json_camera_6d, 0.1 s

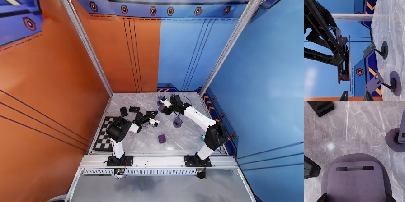R 117 74 869, -49 13 86, 68 -55 48, 59. L 42 107 875, 83 -42 38, -1 66 76, 18. Camera 885, 0 -64 -76
{"right": {"position": [0.117, 0.074, 0.869], "rotation": [-0.539, -0.822, -0.182, 0.684, -0.553, 0.476], "gripper": 0.059}, "left": {"position": [0.042, 0.107, 0.875], "rotation": [0.565, 0.628, -0.536, -0.012, 0.655, 0.755], "gripper": 0.018}}

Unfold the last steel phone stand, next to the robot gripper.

{"right": {"position": [0.116, 0.075, 0.870], "rotation": [-0.542, -0.821, -0.176, 0.682, -0.553, 0.479], "gripper": 0.042}, "left": {"position": [0.042, 0.107, 0.875], "rotation": [0.565, 0.628, -0.535, -0.010, 0.654, 0.756], "gripper": 0.018}}
